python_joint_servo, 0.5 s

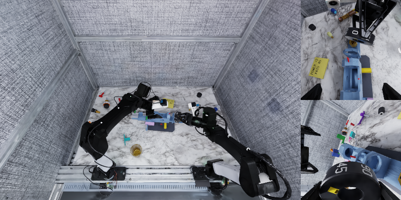R joints 9 67 31 10 -49 41, 289 -129 184, 46 83 -30, 30 -47 -83, 74. L joints -32 97 87 -43 35 55, 309 -8 235, 11 -75 -65, -97 6 -24, 87. Camera -132 55 878, 63 0 -78, 0 -100 0
right.servo_j([0.158, 1.169, 0.538, 0.167, -0.859, 0.711])
right.gripper.move(0.074)
left.servo_j([-0.562, 1.690, 1.520, -0.748, 0.617, 0.956])
left.gripper.move(0.087)

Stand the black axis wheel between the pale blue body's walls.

right.servo_j([0.188, 1.274, 0.557, 0.494, -0.982, 0.768])
right.gripper.move(0.060)
left.servo_j([-0.620, 1.847, 1.698, -0.769, 0.785, 1.168])
left.gripper.move(0.090)
